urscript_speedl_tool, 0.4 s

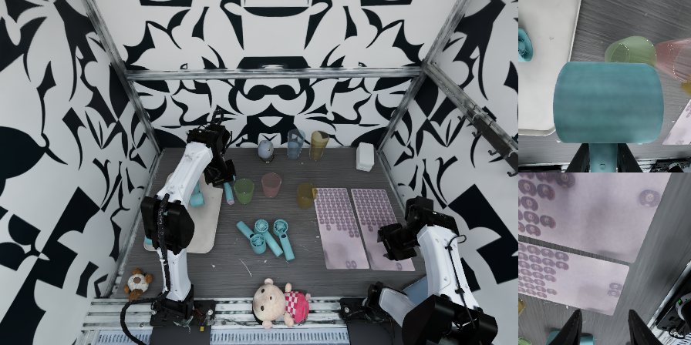R 416 762 288, -6 99 14, 21 15 -97, 40. L -115 690 493, 18 98 7, 95 -19 25, 22. Camera 887, 0 78 62, 100 0 0

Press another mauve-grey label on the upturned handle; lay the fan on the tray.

speedl(in_tool([0.114, 0.056, 0.061, -0.15, 0.07, 0.32]), a=5) # right
rq_move(140) # right
speedl(in_tool([0.100, -0.074, 0.063, 0.18, 0.16, 0.31]), a=5) # left
rq_move(226) # left
